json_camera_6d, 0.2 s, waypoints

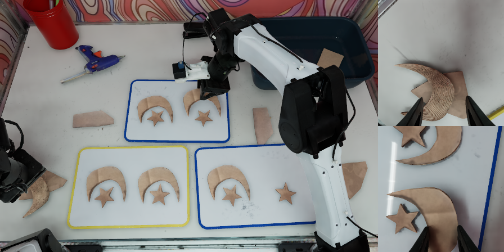R 39 -99 797, -36 45 82, -12 -89 44, 36. L -394 129 687, -22 28 94, 61 -71 35, 54. Camera 718, -1 -45 -89
{"right": {"position": [0.039, -0.099, 0.797], "rotation": [-0.924, -0.058, -0.379, -0.124, -0.890, 0.438], "gripper": 0.036}, "left": {"position": [-0.394, 0.129, 0.687], "rotation": [-0.766, -0.643, 0.016, 0.606, -0.713, 0.354], "gripper": 0.054}}

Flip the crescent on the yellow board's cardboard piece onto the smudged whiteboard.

{"right": {"position": [0.041, -0.095, 0.798], "rotation": [-0.926, -0.066, -0.372, -0.123, -0.879, 0.461], "gripper": 0.026}, "left": {"position": [-0.395, 0.128, 0.686], "rotation": [-0.767, -0.641, 0.009, 0.602, -0.715, 0.356], "gripper": 0.054}}
